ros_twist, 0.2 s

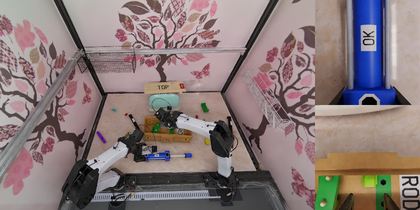R 342 -9 104, 49 -4 -87, -9 -100 -1, 39. L 144 148 45, 0 -42 -91, -100 0 0, 54. Camera -128 71 888, 64 -1 -77, -2 -100 -1

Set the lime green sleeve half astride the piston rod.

right_twist: {linear: {x: 0.034, y: 0.004, z: -0.090}, angular: {x: 0.02, y: -0.04, z: 0.03}}
right_gripper: {position: 0.052}
left_twist: {linear: {x: 0.000, y: 0.000, z: 0.000}, angular: {x: 0.00, y: 0.00, z: 0.00}}
left_gripper: {position: 0.043}
